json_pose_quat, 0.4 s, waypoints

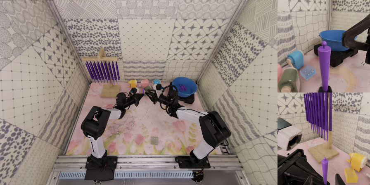R 401 -9 250, 54 84 -1, 84 -54 -1, 27. L 420 29 193, 55 -84 -2, -84 -55 1, 3. Camera -119 61 881, 63 0 -77, 0 -100 0
{"right": {"position": [0.401, -0.009, 0.250], "rotation": [0.338, -0.626, -0.337, -0.617], "gripper": 0.027}, "left": {"position": [0.420, 0.029, 0.193], "rotation": [0.338, 0.629, -0.335, 0.614], "gripper": 0.003}}

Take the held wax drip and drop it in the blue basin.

{"right": {"position": [0.400, -0.010, 0.247], "rotation": [0.338, -0.628, -0.337, -0.614], "gripper": 0.028}, "left": {"position": [0.420, 0.029, 0.191], "rotation": [0.335, 0.632, -0.333, 0.614], "gripper": 0.000}}
